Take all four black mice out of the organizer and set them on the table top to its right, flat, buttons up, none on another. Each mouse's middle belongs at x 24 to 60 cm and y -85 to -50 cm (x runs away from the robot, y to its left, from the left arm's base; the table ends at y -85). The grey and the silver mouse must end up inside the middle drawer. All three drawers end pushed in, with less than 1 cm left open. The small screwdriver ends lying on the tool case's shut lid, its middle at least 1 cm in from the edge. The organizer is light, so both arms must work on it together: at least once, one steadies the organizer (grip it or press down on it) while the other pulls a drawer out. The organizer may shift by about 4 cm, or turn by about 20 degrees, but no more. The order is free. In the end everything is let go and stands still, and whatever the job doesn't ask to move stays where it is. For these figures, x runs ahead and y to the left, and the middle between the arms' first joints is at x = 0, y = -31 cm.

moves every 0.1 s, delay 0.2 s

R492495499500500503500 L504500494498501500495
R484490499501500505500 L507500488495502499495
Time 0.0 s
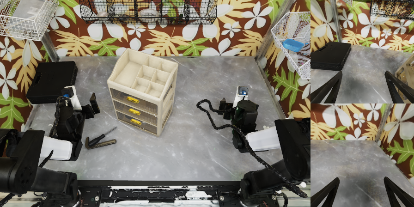C553 R584668381522530593598491480095 L424654376490513599599491512096

R469478497502501510491 L511500481493502499493
R460467497503503514491 L514504477490503499495
R454456494503506518486 L516514474486503500491
R455454490501509520491 L516521472483504501494
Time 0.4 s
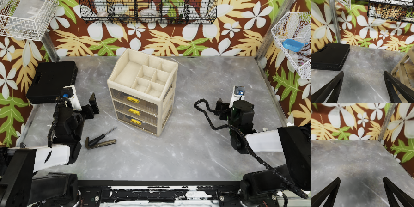C553 R576665380517532593599496483089 L427650373492513599599491509089

R459456482498510519486 L521523469481505503490
R465459476496511517490 L525523466480507505493
R471458470495512514486 L536520462479511508489
R475455467495512512491 L542514460480514510492
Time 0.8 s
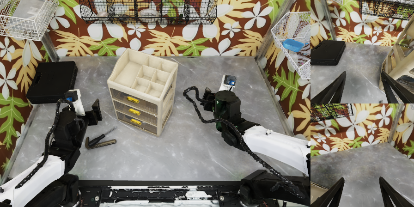C553 R556648378509529595597517486071 L435650365501521598600491501077

R479453465495512508486 L551508461482517512500
R483453464496511504490 L553508463483518513500
R487456465496510499487 L551505471487517511500
R489461466495509495491 L549501480490515508500
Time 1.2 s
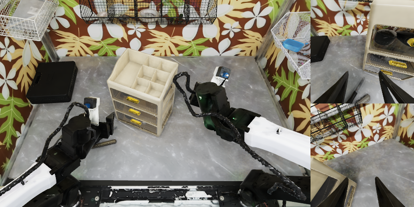C553 R540630368506533594593531483054 L455651353521536591598497478068

R491467469495508490493 L538498489493510504500
R492468471496507487500 L531493495496507500500
R493472474496507485500 L516490499499502498500
R491474477497506483500 L508489501
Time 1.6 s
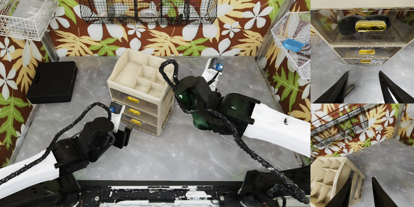C553 R529616359506537593593532481041 L472653346535549580591503458068

R488481484497507484500 L503489502502499497500
R486487490498507485500 L502489503502499497500
R482498500499509488500 L502489503502499497500
R479506507500510492500 L502490503502499498500
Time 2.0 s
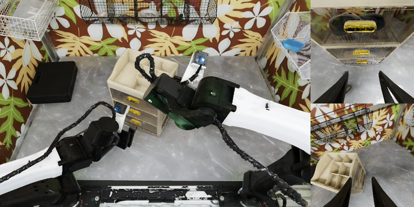C553 R519608353511541590595522478041 L474653345536551578590502456068

R482508510501510495500 L502491503502499498500
R486507511502509497500 L501493502
R498499507503506497500 L500496501
R505494503504504497500 L500497501
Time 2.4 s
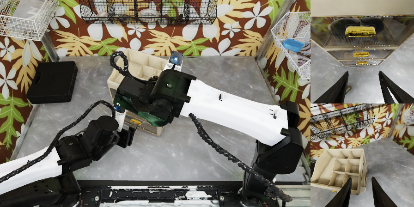C553 R508613355520544588594517471041 L474651346537549579590502457068

R509491501504503497500
R509490501504502497500
R508490502504502496500
R508490502504502496500
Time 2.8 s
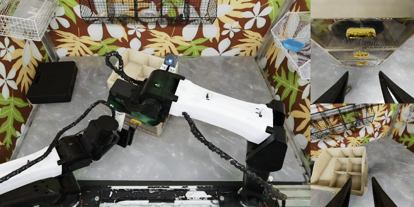C553 R506614355522545587593517468041 L475651346536549579590502457068

R507491502504502497500
R505495501503501497500
R502498501
hold
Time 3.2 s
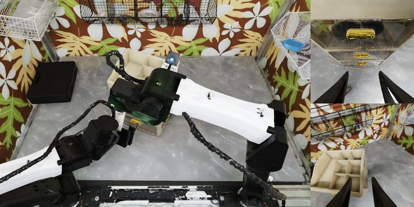C553 R508612355523542588593517467041 L475651346537549579590502457068

hold
hold
hold
hold
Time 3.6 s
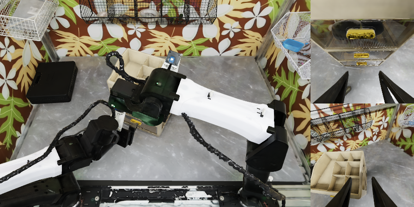C553 R508611356524540588593515467041 L475651346537549579590502457068

hold
R500508505496500497500 L503501505
R501515510493499494500 L505502511
R502521516490499491500 L507503516
R501524516489498491500 L507504517500500500500
R498523511490497493500 L507501512
R497521509491496495500 L508499511
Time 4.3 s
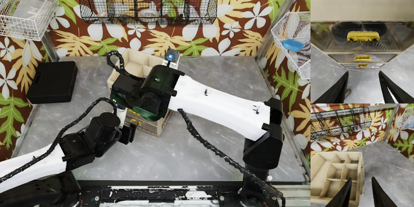C553 R510614360529542586593508465041 L475652349535549580591502459068

R497519508493496497500 L507498510
R497517508494497499500 L507499511
R498514506495498501500 L506501508
R497510505496498502500 L506501507
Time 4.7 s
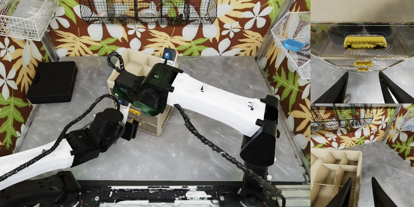C553 R511618364531544584594499465041 L477653353534550580592502460068

R498510504497497502500 L505501507
R499510505497498502500 L505501507
R499509505497498503500 L505501508
R499504503497498504500 L505501506
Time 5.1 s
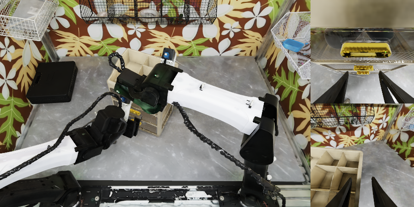C553 R512621366532545583594497465041 L478653356534549580592501460068

R499504500497498504500 L504501504
R499503498497497503500 L502501501
R499503497497497503495 L502501500
R499503496497497503495 L501502500
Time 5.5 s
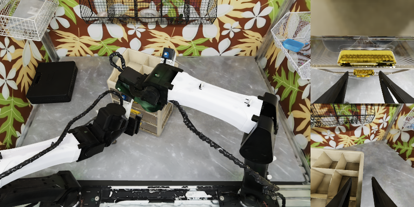C553 R512622368532545583594497465041 L479653357535549580591501460068

R500503496497498503495 L501502500
R500503496497498502495 L501502500
R500502497497499501495
R500502498498499500495
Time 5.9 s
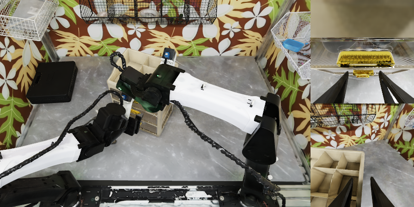C553 R511622368530546584594499466034 L479653357535549580591501459068

R500502499499499500495
R500502499499500500495
R500501499499500500495
R500501500499500499495
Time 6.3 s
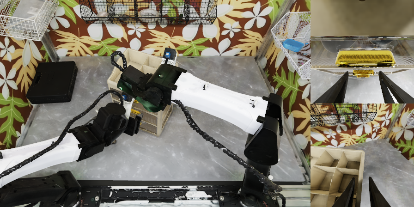C553 R511623368529547583594500467027 L479653357535549580591502458068

R500501500499500499495
R500501500499500499495
R500501500500500499495
R500501500500500499495
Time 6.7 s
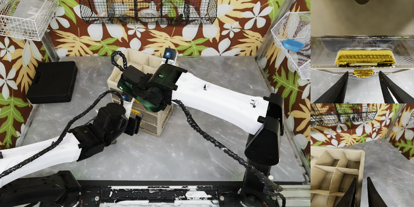C553 R511623368529548583595500467021 L479653357535549580591502458068

R500501500500500499495
R501501500500500499495
R502501500500500498495
R502501500500500498495
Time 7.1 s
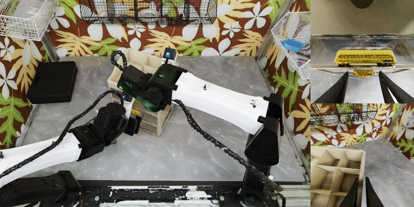C553 R511623368528548583595501468014 L479654357536549579591502458068

R502501500500500498495
R502501500500500498495
R501501499499500498495
R498501497499499498495
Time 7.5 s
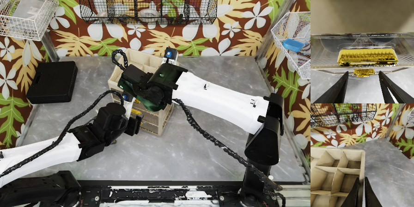C553 R512623368529548583594502466010 L479654357536549579590501457068

R498501497499499498495
R498501497499499498495 L502500500500497500500
R498501497499499498508 L505500500500495500500
R499501498 L504500501500495500500
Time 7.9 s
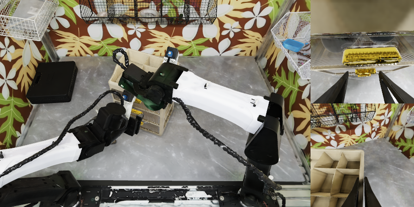C553 R512623369530548583594502465010 L479654357536549579591501457068

R499501498 L503498501500496499500
R499500498 L501495502500497498460
R498500498 L501495502500498498460
R499501499 L500495502501498499460
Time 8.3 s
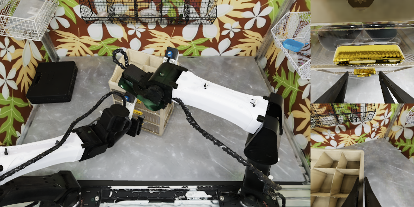C553 R512623368530548583594501465010 L480655357534550580591503460059

L500495503501498499460
L496495494500498499460
L492495485499498500460
L486496473497498501490
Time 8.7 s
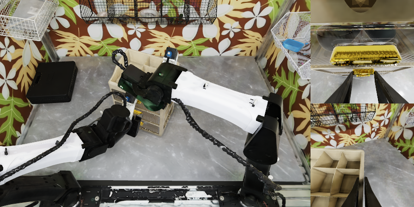C553 R512623368530548583594500465010 L480655357534550579591502460048

L481496464497498501490
L479496459497499501490
L478496458497499501490
L479496459497499501490
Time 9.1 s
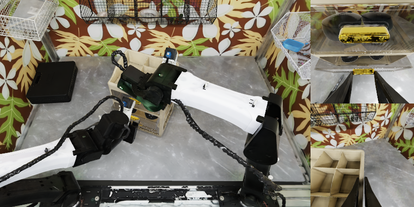C553 R512623368530548583594500466010 L477655349532554578592502461048

L479497460497499501490
L481496465
L482496470498499501490
L488496482
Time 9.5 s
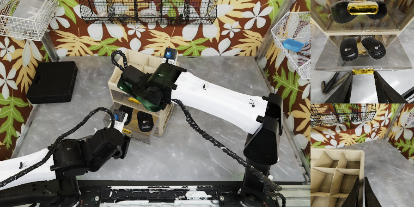C553 R512623368530548583594500466010 L472655335531558575592502461048

L492495491
R500501501500500500508 L495495497
L496494499
L496494500
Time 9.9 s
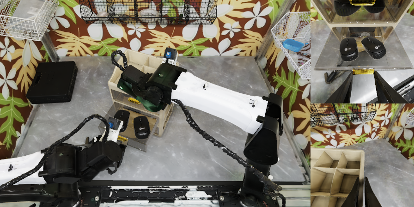C553 R512623368530547583594500466010 L469655329530560574592502461048

L496494500
L497495500
L498495501
L499496502
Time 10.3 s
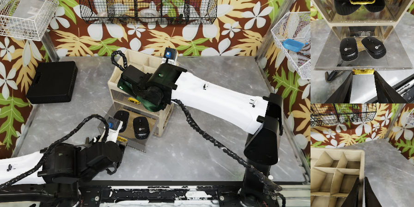C553 R512623368529547583594500467010 L469655329530560574592502461048

L499496502
L500496502
L500496502
L500496502
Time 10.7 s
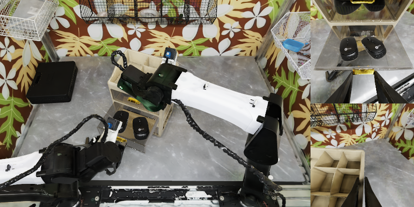C553 R512623368529547583594500467010 L468655328530561574592502461048

L500496502
L501496502
L501496502
L501496502
L501496502
R501501500500500500524 L501496502502499499521
R501501500500500500524 L501497502502499499521
R496495493501500504514 L498492495502499499519
R489489485503500508500 L493504483497501502500
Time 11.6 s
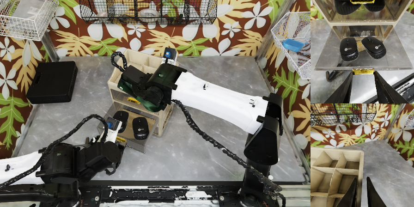C553 R513622368531546583594497467026 L468652329530558575592502462058

R485480474503499508500 L478509479491501509500
R480472466504497508500 L462506483488498513500
R477470471499488498508 L448507495485493514500
R479470480494479489508 L443513502482491516500
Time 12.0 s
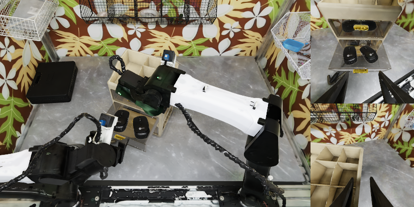C553 R510621362528548583595495470033 L468642327534551579592497461067

R479473489490472480510 L446523504480490516500
R476477492488466476507 L458527500478495513500
R473481492488462474510 L470530496478499509500
R470486491487458473506 L477530496478500504500
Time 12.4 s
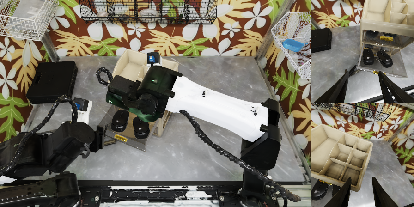C553 R504618354518556581597478493045 L450634333516555582598499482067

R468489491488456474509 L484528496480502501500
R467490492489454476506 L489527498481502498500
R468492492491453477509 L491525501484503496500
R467493492492452479506 L492524505486503494500
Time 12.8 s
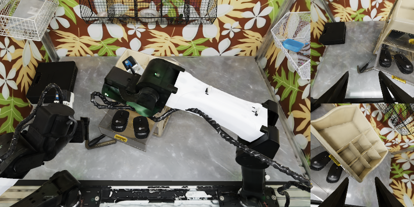C553 R498618350505568573578452539056 L435634336499563578600502500067

R467495494493451482509 L491524509488504494500
R466497495493450484506 L491523513489505493500
R467499497494449486500 L488521516492506493500
R465499499495448489500 L485518518495507493500
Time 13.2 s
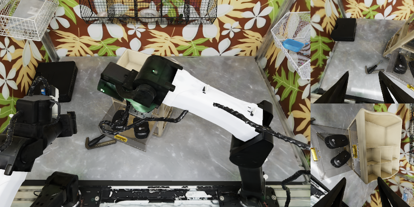C553 R491622346493580559533446577067 L423634339487566574599504514067

R466502500496447491500 L482515519499508493500
R464503500497446494500 L480512520502510493500
R464505502498445497500 L487512518502512492500
R463506505498444499500 L494512517503513492500
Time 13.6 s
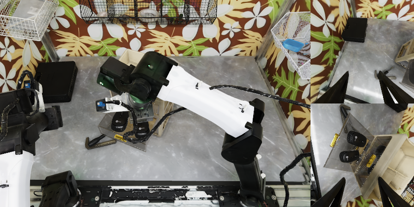C553 R485629343485590540479458588069 L408634343477566571597508524067

R463509508499443502500 L509513514502514490500
R463512510500442504500 L518512511502513489500
R468512510501447506500 L521514508500512488500
R469509510501451508500 L521516506499510488500
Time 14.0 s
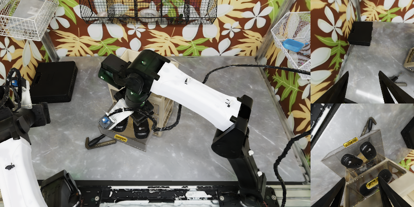C553 R479637343479596518431472567069 L399633346475564573597511524067

R473497509503467510500 L520517505499509487500
R478488508505481511500 L520518504499508487500
R485483506505491510500 L519518503498507488500
R488481507506497509500 L516516502498506489500
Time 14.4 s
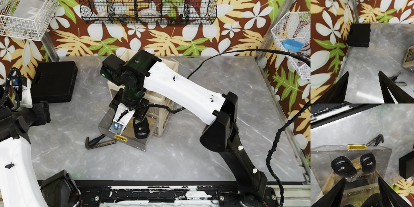C553 R474646345475597501409476533069 L400633347478563575597510520067

R489481508506500508500 L513511501499505491500
R489481508506502508500 L511506500500504493500
R490482508505502508500 L508504499500502496500
R493486507504502506500 L505502499
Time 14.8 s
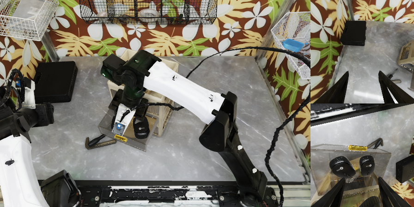C553 R473645345473596499407474527069 L403636348486565575599503515067

R496489505503502504500 L502500499
R499491503502502503500
R500494502
R502496501
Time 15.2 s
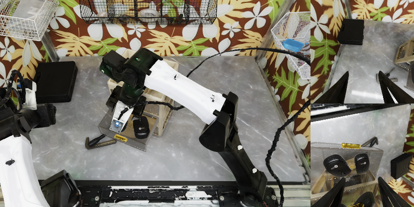C553 R471643346468595502409468526069 L404638348489566575599500514067

R503498500
R503499500
R502500499
R502502499
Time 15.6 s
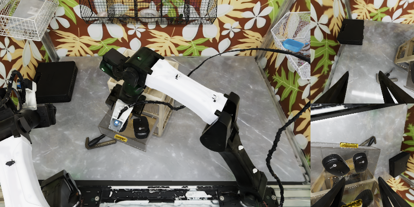C553 R471641347466594503410467527069 L404637347489566575599500514067

R502503499
R502503500
R501502500
hold
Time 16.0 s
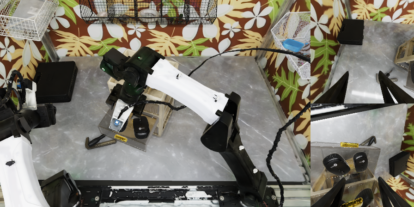C553 R471641347466594503410467527069 L404637347489566575599500514067

hold
R497513502500500497500
R493524505501501495500
R490538508501501493500
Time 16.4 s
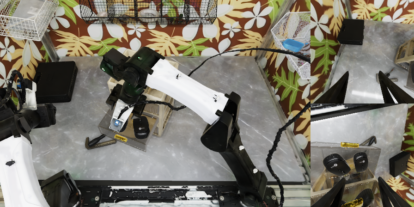C553 R471641347467594503410467527069 L404637347489566575599500515067

R487549509500501492500
R487548507500501492500
R486546505499500493500
R487538504500500496500
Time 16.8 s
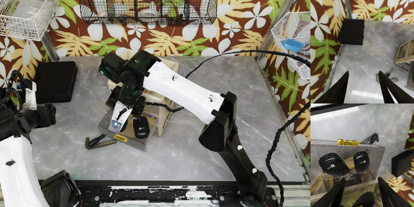C553 R470647349470595506409470528069 L404637347489566574599500515067

R489531503
R490530502
R490527502
R490527501
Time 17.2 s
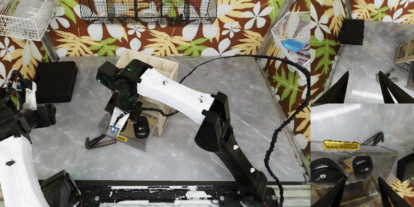C553 R468655350474596506408473528069 L404637347489566574599500515067

R492526500
R492525499
R492524499
R493525498
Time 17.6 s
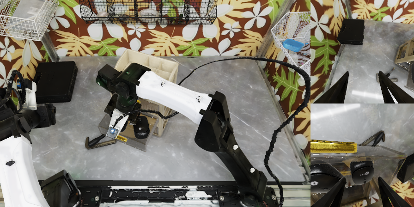C553 R467658351473596506408473528069 L404637347489566574599500515067

R493525498
R494523498
R494518498
R495516498
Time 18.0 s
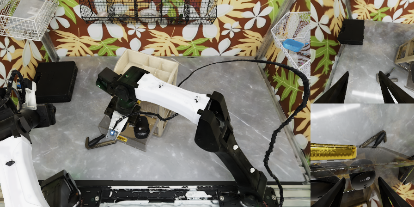C553 R467661351474596506408473528069 L404637347489566575599500515067

R496516498
R497516498499499497500
R497515498
R498512499
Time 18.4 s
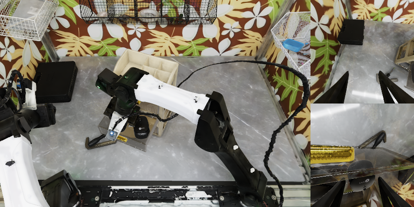C553 R466662351473596507408472528069 L404637347489566575599500515067

R499507500
R499507500
R499506500
R499506500
R500506500
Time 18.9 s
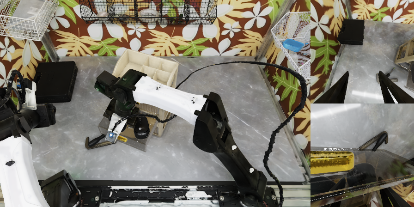C553 R465663350474596506408474528069 L404637347489566575599500515067

R500506499
R501506499
R501506499
R501506499
R501506499
R501506499499500499460
R501506499499500499460
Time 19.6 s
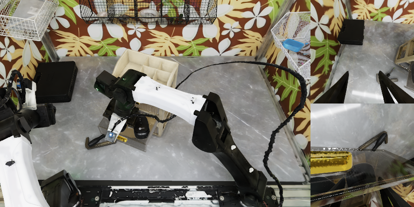C553 R465663350474596506408474528069 L404637347489566575599500515067

R501505499499500499460
R501505499499500499460
R501505499499500499460
R501505499
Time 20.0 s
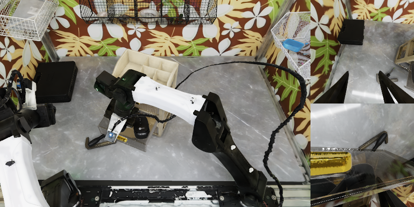C553 R465664350474596506408474528060 L404637347489566575599500515067

R501505499
R501505499
R501505499
R501504499
R501504499
R501505499
R501505499
R501505499
R501505499
R502497498
R503490498
R504480496
R504471494
R506459489500500502490 L509501500496508504500
R506448485501500504490 L518501500492516509500
